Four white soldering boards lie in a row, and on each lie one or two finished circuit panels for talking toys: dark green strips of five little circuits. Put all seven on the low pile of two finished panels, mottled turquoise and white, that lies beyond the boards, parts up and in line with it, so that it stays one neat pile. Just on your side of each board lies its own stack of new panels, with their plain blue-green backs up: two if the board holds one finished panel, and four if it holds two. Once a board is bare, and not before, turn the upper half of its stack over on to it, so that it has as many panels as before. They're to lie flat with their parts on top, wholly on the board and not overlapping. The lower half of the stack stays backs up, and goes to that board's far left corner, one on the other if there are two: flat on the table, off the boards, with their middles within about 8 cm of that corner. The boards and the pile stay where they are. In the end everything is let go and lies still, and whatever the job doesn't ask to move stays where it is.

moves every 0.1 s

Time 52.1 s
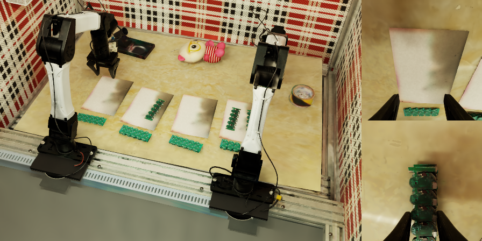C547 R583758548502594534600500493033 L425747537498600499596501473058

R502493501
R501494501
R501494500
R501495500
R501495500
R501495500
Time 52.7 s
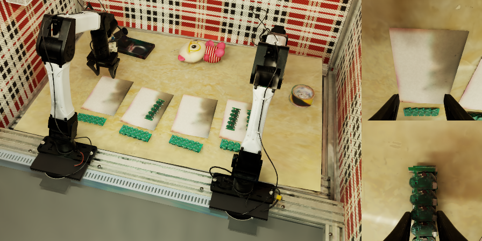C547 R583758548502594535600500493033 L425747537498600499596501473058

R501495500
R501497499
hold
hold
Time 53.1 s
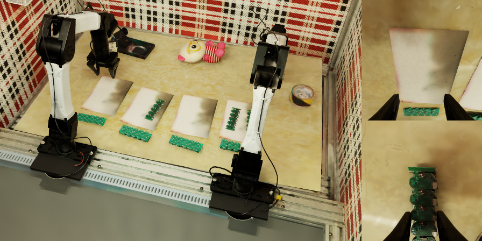C547 R584756548503593536600500493033 L425747537498600499596501473058

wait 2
R500508499
R500515499
R500517499
R500516500
R501511502
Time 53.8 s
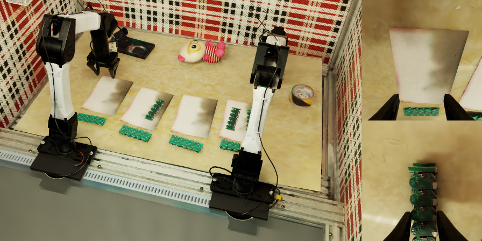C547 R583759547503594535600500493033 L425747537498600499596501473058

R501509503500501500490
R501509502500501500526
R501509502500501500526
R501509502500501500517
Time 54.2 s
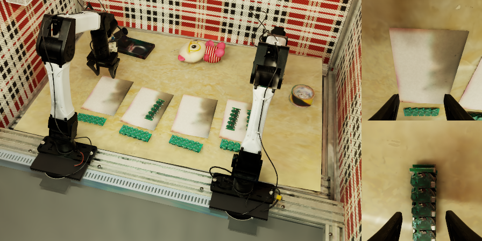C547 R583759548503593536600500493057 L425747537498600499596501473058

R500509501
R500509500
R500508499
R500496499
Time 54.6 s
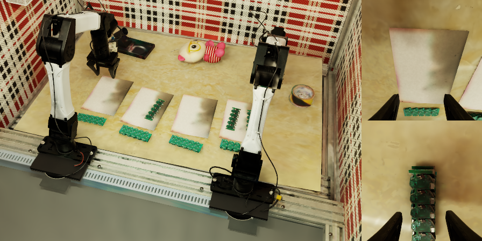C547 R584759548503593536600499493057 L425747537498600499596501473058

R499484499
R489476495498502501500
R478470493498503501500
R465473487498504501500
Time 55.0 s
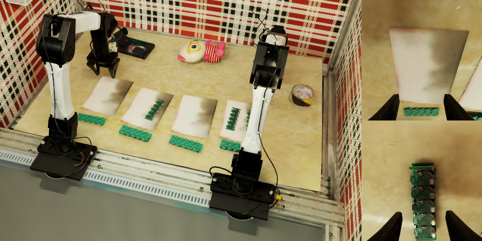C547 R582757547504594534599500490057 L425747537498600499596501473058

R455474485499504500500
R450478483499504500500
R463483487500504500500
R467488488500505500500
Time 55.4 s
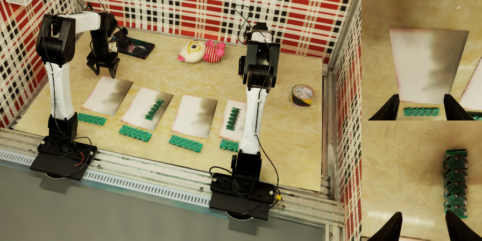C547 R567752542503595532599500489057 L425747537498600499596501473058

R467490487500505500500
R462489485501506500500
R467486491502504500500
R465485492503505500500
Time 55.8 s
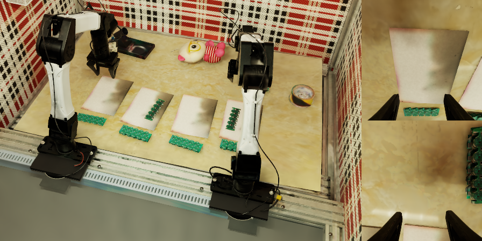C547 R556753537504595529599500485057 L425747537498600499596501473058

R466486492503506499500
R461490486501506499500
R467489489501505499500
R467489490502505500500
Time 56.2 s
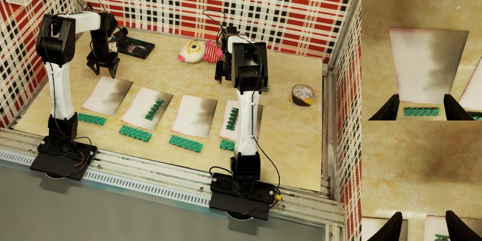C547 R545752534506596529598500482057 L425747537498600499596501473058

R467490488501506500500
R463491485501507499500
R469490488501505499500
R467491485500505499500
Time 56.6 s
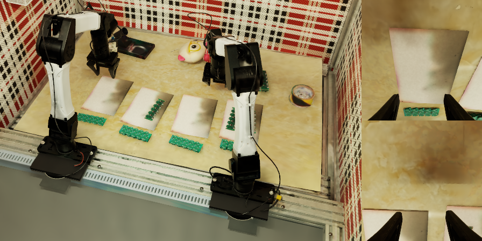C547 R533752531507596529598500479057 L425747537498600499596501473058

R468491484500506499500
R464492481499507499500
R471492483499506499500
R470492482499506499500
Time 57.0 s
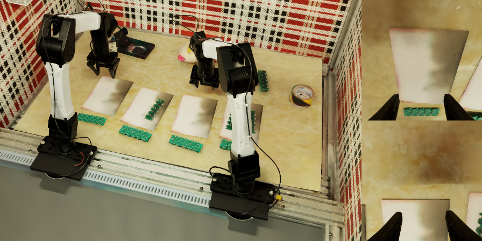C547 R522752527508596528597500475057 L425747537498600499596501473058

R470493482499507499500
R465493481499507499500
R471493485499505499500
R470493486499505499500
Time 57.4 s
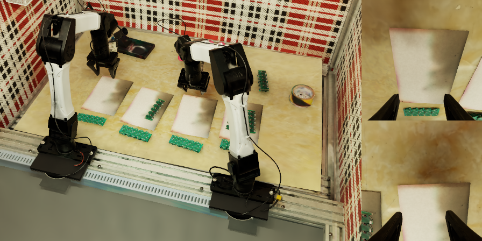C547 R511752522508596526596500472057 L425747537498600499596501473058

R469494488499507498500
R464497486499507498500
R470501486498505497500
R471505483497505497500
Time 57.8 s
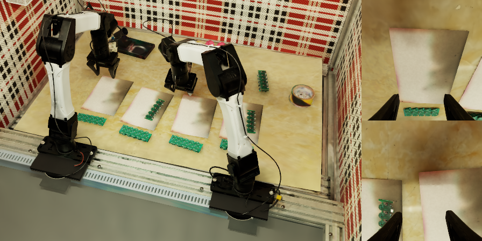C547 R499751518508596527595501468057 L425747537498600499596501473058

R471505484497507497500
R466504484497507497500
R472503486497506497500
R473504484497505496500
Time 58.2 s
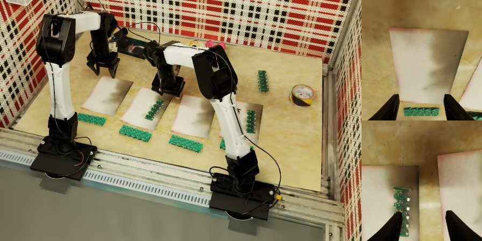C547 R488752515508596525593501464057 L425747537498600499596501473058

R477504485497506496500
R477504486497506496500
R478504486497504496500
R483504487498504495500
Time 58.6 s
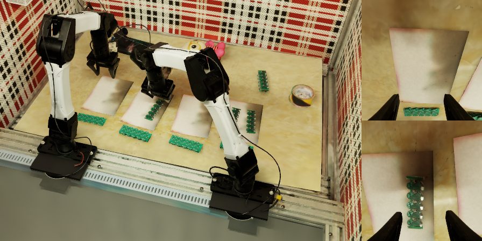C547 R479752512509597524592502460057 L425747537498600499596501473058

R489504489498503495500
R493504490498503495500
R495505491498502495500
R495505492498502495500
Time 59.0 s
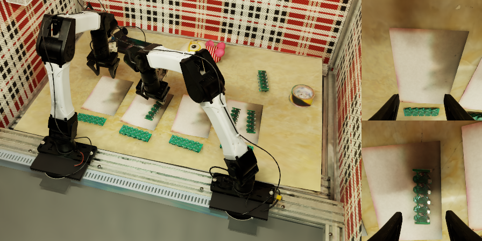C547 R475753511509597523591502458057 L425747537498600499596501473058

R495505493498501495500
R495504493499501495500
R495504493499501495500
R498503493499501495500
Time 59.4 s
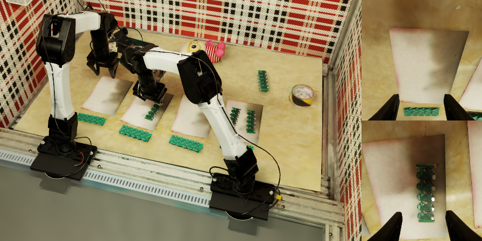C547 R472754510510597523590501456057 L425747537498600499596501473058

R500503495499500496500
R503503496499500495500
R504503496499500495500
R504502496499499495500
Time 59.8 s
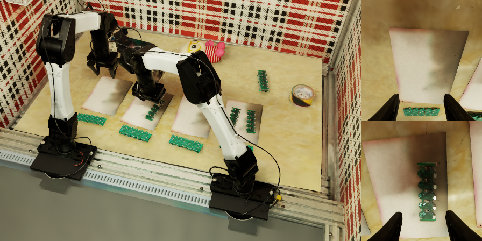C547 R472754509510597523590501456057 L425747537498600499596501473058

R504503496499499495500
R503502497499499496500
R501501497
hold
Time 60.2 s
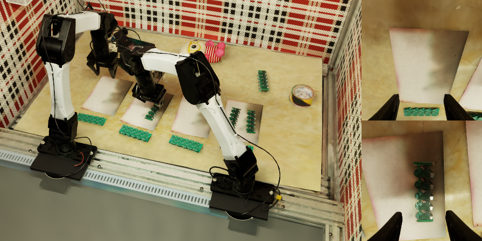C547 R472755508513597522590498456057 L425747537498600499596501473058

hold
hold
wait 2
R501508504500501500500
R503515507
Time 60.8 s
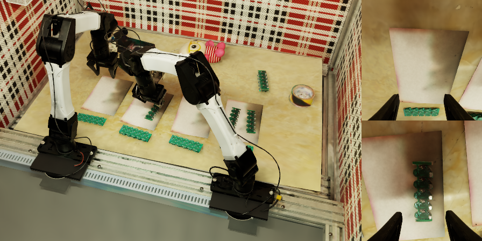C547 R473755508514597522590496457057 L425747537498600499596501473058

R504520509500502501500
R504521508
R504520506
R504518504
